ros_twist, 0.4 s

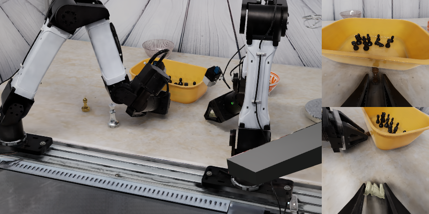R 307 -156 23, 39 66 -64, 87 -50 2, 41. L 354 14 14, 90 -5 -43, -5 -100 0, 28. Camera -965 -406 731, 84 27 -47, 30 -95 0

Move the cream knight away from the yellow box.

right_twist: {linear: {x: -0.001, y: -0.001, z: -0.002}, angular: {x: -0.01, y: -0.01, z: 0.00}}
right_gripper: {position: 0.000}
left_twist: {linear: {x: -0.001, y: -0.001, z: -0.001}, angular: {x: 0.00, y: 0.00, z: 0.00}}
left_gripper: {position: 0.029}
